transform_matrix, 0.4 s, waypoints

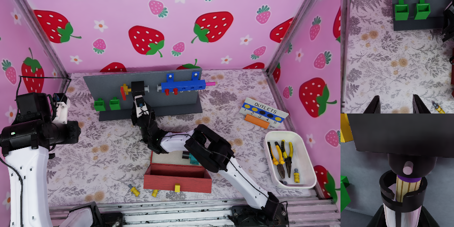R 475 147 98, 97 25 -7, 25 -97 0, 41. L 252 344 262, 49 0 -87, 0 -100 0, 39. Camera -90 42 874, 55 -4 -84, -5 -100 1
right matrix: 0.064 0.253 0.965 0.475 0.019 -0.968 0.252 0.147 0.998 0.003 -0.067 0.098; gripper: 0.041
left matrix: 0.869 -0.005 0.495 0.252 -0.006 -1.000 0.001 0.344 0.495 -0.004 -0.869 0.262; gripper: 0.039

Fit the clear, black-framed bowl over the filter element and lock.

right matrix: 0.038 0.253 0.967 0.474 0.012 -0.968 0.252 0.144 0.999 0.002 -0.040 0.098; gripper: 0.000
left matrix: 0.869 -0.005 0.495 0.252 -0.006 -1.000 0.001 0.344 0.495 -0.004 -0.869 0.261; gripper: 0.040
